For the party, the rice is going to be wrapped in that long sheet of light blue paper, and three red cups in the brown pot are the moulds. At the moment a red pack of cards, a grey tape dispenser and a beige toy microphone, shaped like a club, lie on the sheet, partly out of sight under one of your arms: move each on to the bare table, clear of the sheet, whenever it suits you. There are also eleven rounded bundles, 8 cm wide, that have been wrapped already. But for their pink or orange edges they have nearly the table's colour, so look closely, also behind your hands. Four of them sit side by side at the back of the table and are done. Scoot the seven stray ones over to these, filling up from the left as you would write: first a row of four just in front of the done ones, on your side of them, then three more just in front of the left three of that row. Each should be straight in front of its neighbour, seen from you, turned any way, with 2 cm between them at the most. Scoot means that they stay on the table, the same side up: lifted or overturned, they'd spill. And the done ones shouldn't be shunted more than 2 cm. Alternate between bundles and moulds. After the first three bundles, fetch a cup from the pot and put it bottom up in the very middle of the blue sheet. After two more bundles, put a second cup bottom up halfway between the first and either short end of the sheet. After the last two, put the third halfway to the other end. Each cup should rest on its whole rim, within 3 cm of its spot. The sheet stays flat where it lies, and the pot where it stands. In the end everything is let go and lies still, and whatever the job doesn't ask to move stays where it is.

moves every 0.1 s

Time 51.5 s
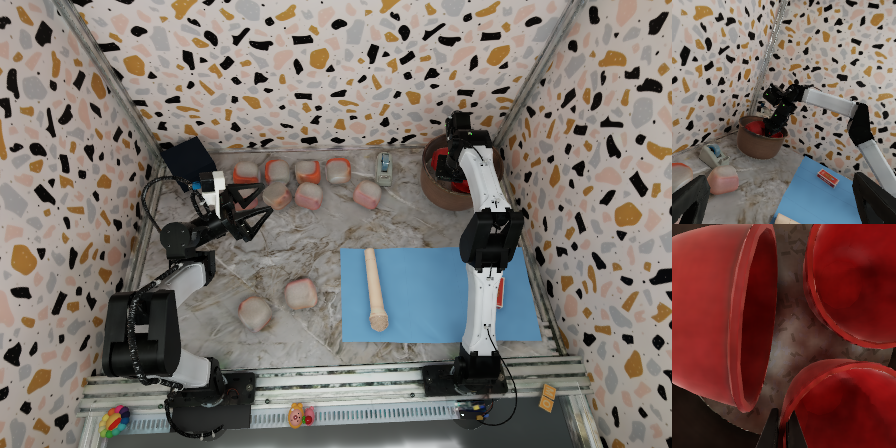C560 R590720415520594528596487475006 L467667362588478541532464412094

R500448503511500499500 L537502518507498497500
R501440502513500499500 L536502521508496497500
R501452501510500499500 L523503518506495498500
R497454500510500501500 L524501518507495498500
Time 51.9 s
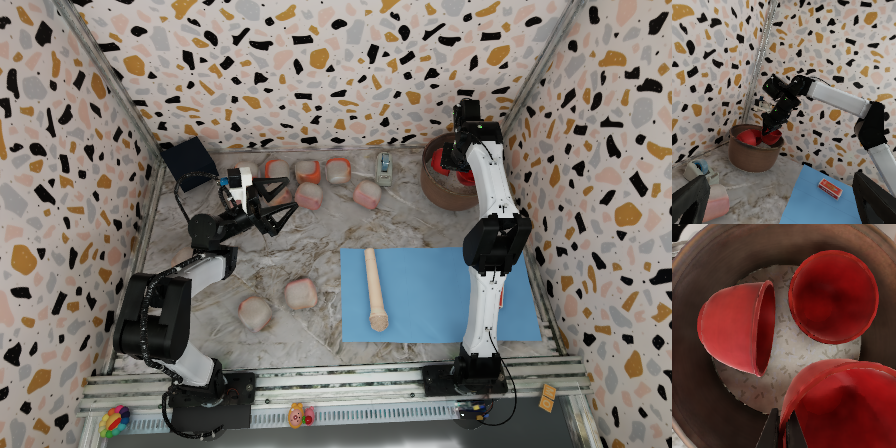C560 R590705416520590539596491473006 L479667366588474539530468410094

R493458499509499504500 L528500519508495498500
R492464497508499505500 L529501519508496498500
R483460495508497511500 L531503517508497498500
R475459493508496516500 L529503517508496498500
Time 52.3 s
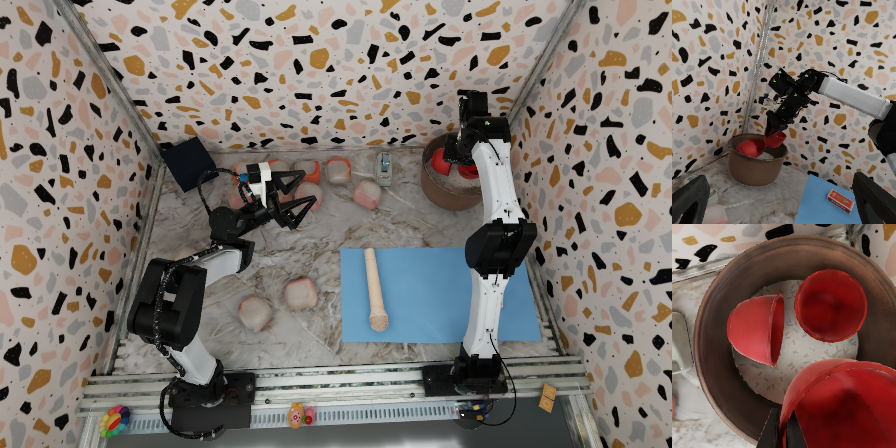C560 R587696415513589545597499474006 L489668371587470538530473409094

R468462491506494521500 L526500515509496498500
R464467488505493523500 L524500512508497498500
R462474487503492525500 L516500510507497498500
R461478486503491526500 L512500509507497498500
